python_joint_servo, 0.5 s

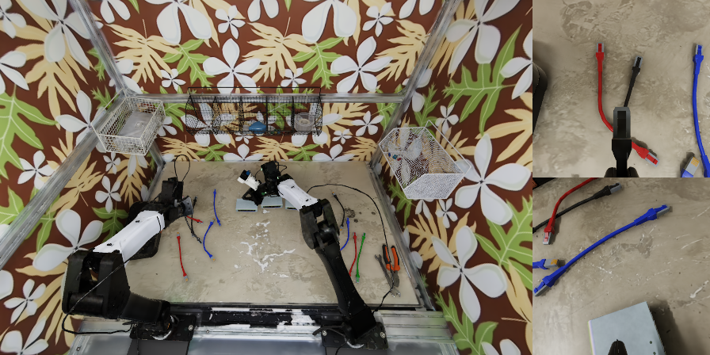R joints 27 149 127 -33 -44 -27, 484 83 68, 3 81 -58, 94 -22 -25, 0. L joints -4 85 56 -22 -14 -17, 388 315 135, 61 18 -77, 29 -96 0, 6. Camera -97 -48 886, 65 4 -76, 4 -100 -2
right.servo_j([0.469, 2.603, 2.220, -0.572, -0.766, -0.479])
right.gripper.move(0.000)
left.servo_j([-0.062, 1.483, 0.970, -0.377, -0.237, -0.303])
left.gripper.move(0.006)

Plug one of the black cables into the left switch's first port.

right.servo_j([0.470, 2.623, 2.180, -0.535, -0.760, -0.484])
left.servo_j([-0.303, 1.416, 1.023, -0.516, -0.355, -0.455])
left.gripper.move(0.000)
